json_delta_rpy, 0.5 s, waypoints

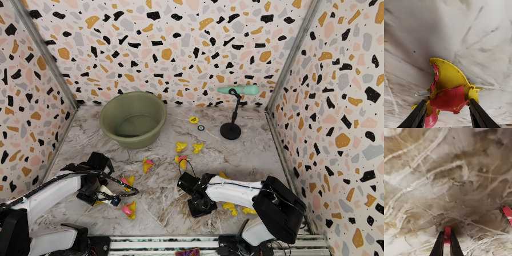R 120 -142 13, -1 0 -100, 28 -96 0, 8. L 188 297 40, 14 21 -97, -92 39 -5, 53. Camera -161 -72 876, 65 -4 -76, -2 -100 3

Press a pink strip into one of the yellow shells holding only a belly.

{"right": {"position": {"x": -1.2, "y": -1.6, "z": 2.9}, "rotation": {"roll": -0.6, "pitch": 0.1, "yaw": -0.1}, "grip": 0.00}, "left": {"position": {"x": 2.2, "y": -0.5, "z": -1.0}, "rotation": {"roll": -0.1, "pitch": -0.2, "yaw": 0.5}, "grip": 0.54}}
